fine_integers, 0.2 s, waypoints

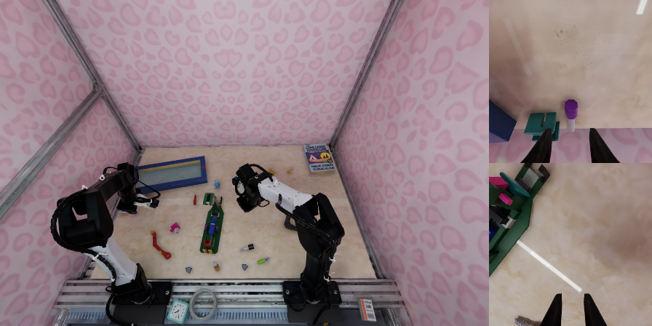R 311 -73 82, 13 24 -96, 61 -78 -11, 22. L 324 442 54, 1 28 -96, -100 2 0, 38. Camera -114 -80 884, 64 1 -77, 0 -100 -2
31050,-7312,8176,-27869,-9414,-2957,2207,32419,44185,5365,-20425,20903,2882,3793

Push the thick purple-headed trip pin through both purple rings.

31710,-6275,8111,-27346,-8296,-2501,2202,32423,44180,5366,-20426,20905,2884,3672
